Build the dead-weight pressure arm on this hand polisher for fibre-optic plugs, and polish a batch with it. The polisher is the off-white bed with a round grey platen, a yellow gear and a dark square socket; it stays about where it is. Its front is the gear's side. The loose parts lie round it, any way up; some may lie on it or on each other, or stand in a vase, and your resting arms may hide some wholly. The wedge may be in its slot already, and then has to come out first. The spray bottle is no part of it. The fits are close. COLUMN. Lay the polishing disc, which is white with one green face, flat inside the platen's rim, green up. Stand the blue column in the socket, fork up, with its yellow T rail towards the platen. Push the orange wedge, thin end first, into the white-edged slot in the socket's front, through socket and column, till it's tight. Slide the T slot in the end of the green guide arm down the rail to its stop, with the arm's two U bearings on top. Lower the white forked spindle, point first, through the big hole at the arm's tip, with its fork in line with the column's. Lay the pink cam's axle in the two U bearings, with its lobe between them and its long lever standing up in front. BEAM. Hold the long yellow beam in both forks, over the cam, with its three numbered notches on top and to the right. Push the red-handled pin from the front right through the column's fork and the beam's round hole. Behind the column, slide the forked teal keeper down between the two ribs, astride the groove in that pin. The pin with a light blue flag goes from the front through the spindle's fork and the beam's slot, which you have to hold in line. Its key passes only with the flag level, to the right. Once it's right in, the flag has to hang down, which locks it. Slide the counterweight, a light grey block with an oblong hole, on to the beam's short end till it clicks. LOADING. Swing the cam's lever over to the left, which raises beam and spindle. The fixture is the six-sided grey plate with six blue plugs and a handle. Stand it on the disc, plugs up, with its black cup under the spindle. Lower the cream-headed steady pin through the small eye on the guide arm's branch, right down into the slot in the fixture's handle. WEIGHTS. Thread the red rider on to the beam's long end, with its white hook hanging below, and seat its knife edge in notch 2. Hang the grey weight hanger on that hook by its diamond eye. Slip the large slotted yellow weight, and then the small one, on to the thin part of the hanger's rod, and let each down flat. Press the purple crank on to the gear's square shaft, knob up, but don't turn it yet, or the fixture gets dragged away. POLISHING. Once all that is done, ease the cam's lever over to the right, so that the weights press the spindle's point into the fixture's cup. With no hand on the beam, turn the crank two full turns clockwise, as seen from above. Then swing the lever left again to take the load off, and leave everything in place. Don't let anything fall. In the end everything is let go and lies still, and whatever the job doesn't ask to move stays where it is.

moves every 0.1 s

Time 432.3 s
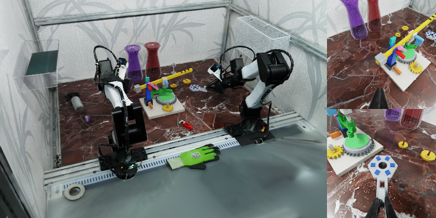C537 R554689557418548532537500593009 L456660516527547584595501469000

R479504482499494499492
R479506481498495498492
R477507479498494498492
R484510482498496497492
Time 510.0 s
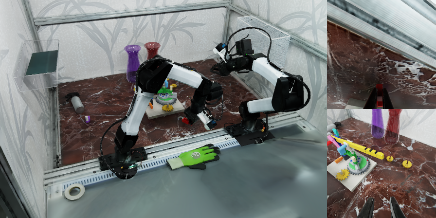C537 R557658551427546550557499582023 L531705501489598519433507426008

L517474512499481475492
L518478511499482474492
L519478511499482473492
L521476513499482472492
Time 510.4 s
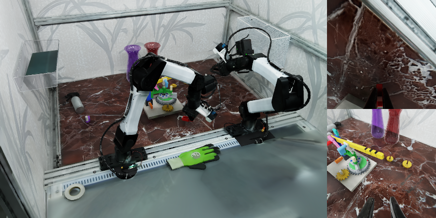C537 R557658551427546550557499582023 L532703505503599517450516415008

L523472516499482471492
L524470517500483470493
L523468517500483470493
L523466518500484469493
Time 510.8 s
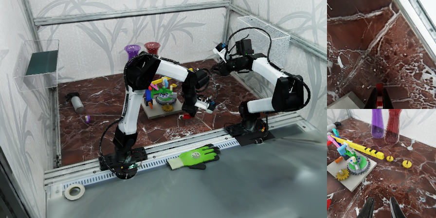C537 R557658551427546550557499582023 L534701510520596517470523407008

L525463521500485469493
L526461524500485468493
L526459524500486468493
L525456525501487467493
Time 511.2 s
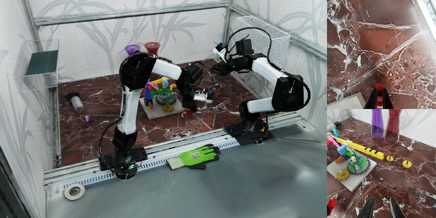C537 R557658551427546550557499582023 L536697517538590520491525404008

L525453527501488467493
L526449530502489466493
L526446532502489465493
L525443533502490465493
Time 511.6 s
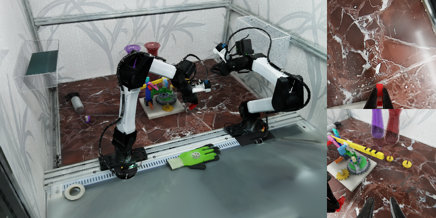C537 R557658551427546550557499582023 L539691526554580526511523403008

L524440535503491465493
L523437538504493465493
L521436539504494464493
L520436542504496464493
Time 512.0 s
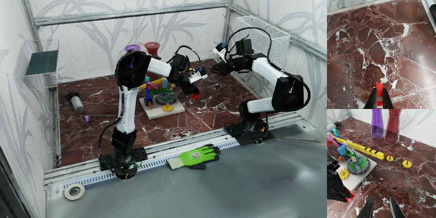C537 R557658551427546550557499582023 L541682538570563533528518406008

L519436545505497465493
L517435547506499465493
L514431548507500464493
L508427547508502464493
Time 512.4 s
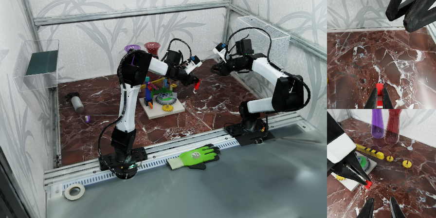C537 R557658551427546550557499582023 L542674553581543539539508408008

L502426546510504464493
L498437533510506471493
L498449520510506478493
L495459517512504484493
